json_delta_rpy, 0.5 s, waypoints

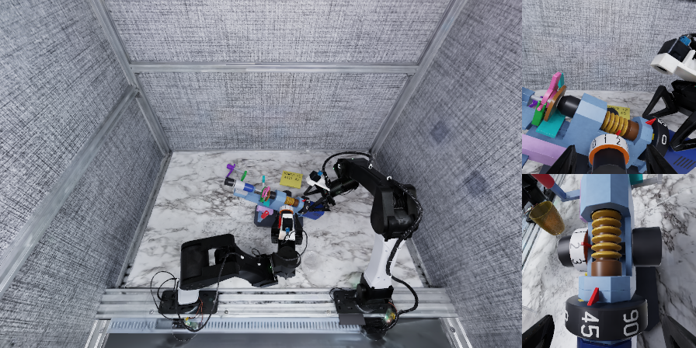R 335 -138 135, -16 83 -53, 97 3 -26, 88. L 236 -38 187, 100 -9 4, -9 -99 7, 57. Camera -132 55 878, 63 0 -78, 0 -100 0

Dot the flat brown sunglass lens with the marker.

{"right": {"position": {"x": 4.1, "y": -26.7, "z": 10.7}, "rotation": {"roll": -0.5, "pitch": 0.7, "yaw": 0.5}}, "left": {"position": {"x": 23.0, "y": 22.2, "z": 68.0}, "rotation": {"roll": 8.5, "pitch": 1.7, "yaw": 0.1}}}
